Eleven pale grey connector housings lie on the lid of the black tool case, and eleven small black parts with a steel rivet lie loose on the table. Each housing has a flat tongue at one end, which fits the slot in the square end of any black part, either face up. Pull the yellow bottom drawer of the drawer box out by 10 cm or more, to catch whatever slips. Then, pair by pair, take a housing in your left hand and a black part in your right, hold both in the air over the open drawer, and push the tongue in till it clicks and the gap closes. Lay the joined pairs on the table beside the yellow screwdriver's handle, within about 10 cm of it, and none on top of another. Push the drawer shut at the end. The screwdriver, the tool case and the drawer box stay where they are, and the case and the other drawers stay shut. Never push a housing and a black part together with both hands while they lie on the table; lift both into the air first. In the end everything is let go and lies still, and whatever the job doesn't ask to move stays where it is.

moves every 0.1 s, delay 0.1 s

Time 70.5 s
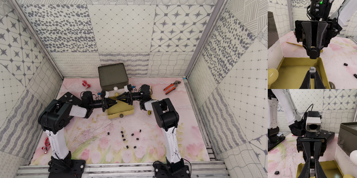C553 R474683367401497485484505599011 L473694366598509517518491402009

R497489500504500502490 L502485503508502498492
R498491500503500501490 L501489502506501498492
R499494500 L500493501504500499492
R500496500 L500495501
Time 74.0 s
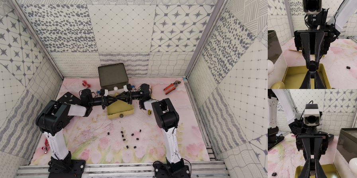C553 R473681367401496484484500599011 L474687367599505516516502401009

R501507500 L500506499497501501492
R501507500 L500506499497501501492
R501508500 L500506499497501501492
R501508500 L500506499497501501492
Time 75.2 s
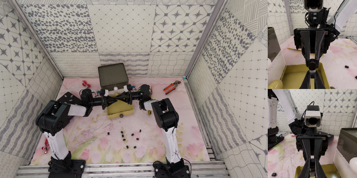C553 R473681367401496484484500599011 L474688367599506515515499401009

R500503500
hold
hold
hold
L500500500500500500524
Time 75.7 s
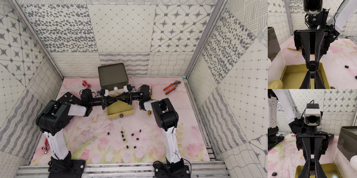C553 R473682367401496484484501599011 L474688367599506515515499401009

L500500500500500500524
L500500500500500500518
hold
hold
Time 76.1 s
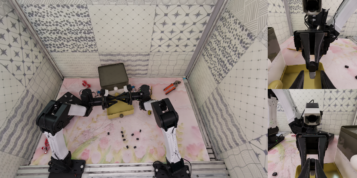C553 R473683367401496484484502599011 L474688367599506515515499401032

hold
R503498501 L494501500500498500500
R506496501501501500490 L489501499500497500500
R514494503497505499490 L473503496496491501500
R522492504494509499490 L457505493493485501500
R532491509485518496490 L440507491482474504500
R538486515479526495490 L431506493474466506500
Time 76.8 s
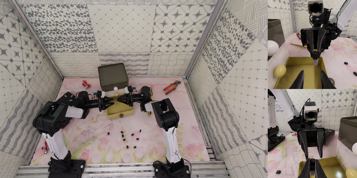C553 R476687366401498489489511599011 L466691365597508523524494403032

R540492516469533490490 L426513489462459508500
R540504516462536487490 L424527485451455509500
R539516511457536483490 L424534480446454508500
R541525507455535481490 L424537476445453507500
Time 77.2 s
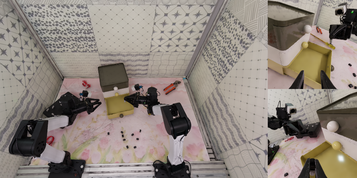C553 R488687369402510519521541589011 L443688363581524554559473424032

R542529502456534478490 L423535474448454507500
R543531498456532476490 L423529473450454507500
R543530495458529473490 L423521476453455508500
R543524496461527472490 L423517474455456508500
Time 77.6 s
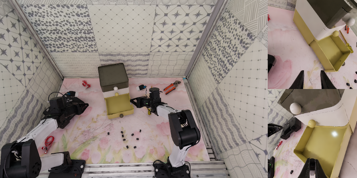C553 R499696370418544536557564552011 L420693360550555567585455474032

R542517497465525470490 L424518470456458508500
R541515494467522469490 L424520467455459508500
R537518496469519468490 L425522466454461508500
R533526496469516467490 L427520465455462509500
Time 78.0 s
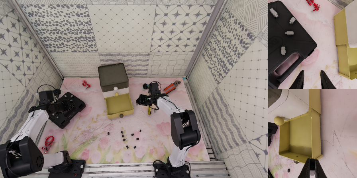C553 R510701372444576534583555514011 L396693359518580557588461526032

R528531495471512469490 L429518469458465509500
R524529496475510471490 L432517472461468509500
R523528496479507474490 L443519472465473508500
R520527498483506476490 L454521469468478507500
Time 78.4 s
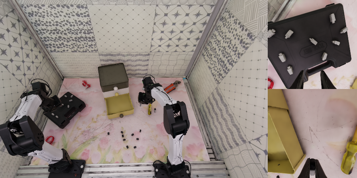C553 R516711375473595516596528492011 L373698358498596528575483564032

R518526495486504480490 L472518468474485506500
R515524494488503482490 L484514471479489505500
R512520494491502487490 L493507476485493504500
R508516497494501491490 L496502481489495503500
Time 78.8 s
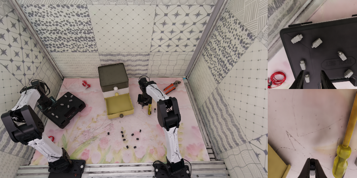C553 R521721375493600502599507486011 L364704355491599507566500575032

R505511498497500495490 L498499484492497502500
R502508500499500497490 L499499485493497502500
R500504501 L500499485493498501500
R499504501 L500499486494498501500
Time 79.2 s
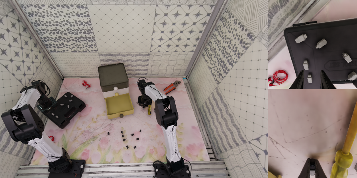C553 R522726374499600499599501485011 L363704354490599504565504576032

R499504500 L500499488495498501500
R499504499 L500499492496498501500
R499503498 L500499495
R499503498 L500499498
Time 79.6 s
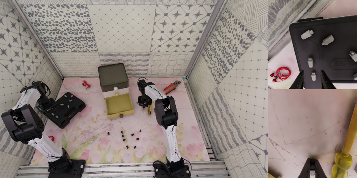C553 R523726374499600499599501485011 L363704351489599499563508577032

R499502498
hold
hold
hold
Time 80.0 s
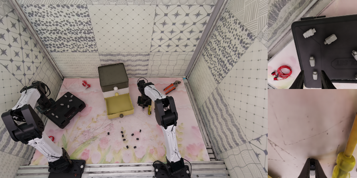C553 R522727374499600499599501485011 L363704350488599498563509577032

hold
R500499501500500500514
R500499501500500500510
R500499501500500500508
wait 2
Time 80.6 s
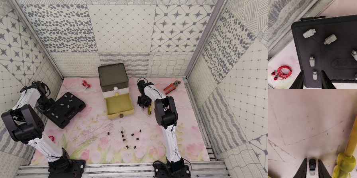C553 R522727374499600499599500485021 L363704350488599498563509577032

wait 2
R500492500
R500486500
R498469495
R496453490
R489442473501497500500
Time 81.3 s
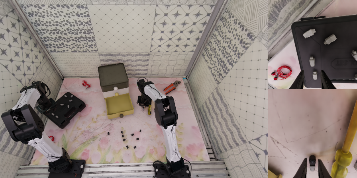C553 R522724374500600497599500485021 L363704350488599498563509577032

R483433458502495501500
R477439441503492501511
R475455431502490501511
R475476425500489500506
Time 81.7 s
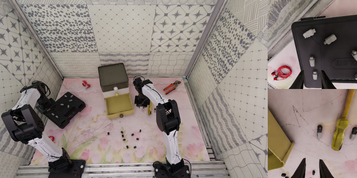C553 R515709361500600499600500492028 L363704350488599498563509577032

R475489427500488500500
R474497431501487501500
R473499435503487503500
R472502438505485504500
